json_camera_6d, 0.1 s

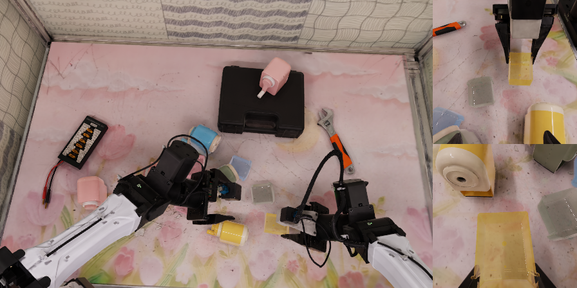R 173 199 838, -68 15 72, 19 -91 37, 46. L 29 129 775, 80 24 55, -8 95 -31, 69. Camera 911, 0 -35 -94
{"right": {"position": [0.173, 0.199, 0.838], "rotation": [-0.709, -0.386, -0.590, 0.188, -0.910, 0.370], "gripper": 0.046}, "left": {"position": [0.029, 0.129, 0.775], "rotation": [0.599, -0.204, -0.774, -0.077, 0.948, -0.309], "gripper": 0.069}}

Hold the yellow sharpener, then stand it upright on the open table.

{"right": {"position": [0.174, 0.194, 0.838], "rotation": [-0.710, -0.376, -0.596, 0.188, -0.916, 0.354], "gripper": 0.001}, "left": {"position": [0.019, 0.167, 0.766], "rotation": [0.602, -0.167, -0.781, -0.191, 0.919, -0.344], "gripper": 0.068}}
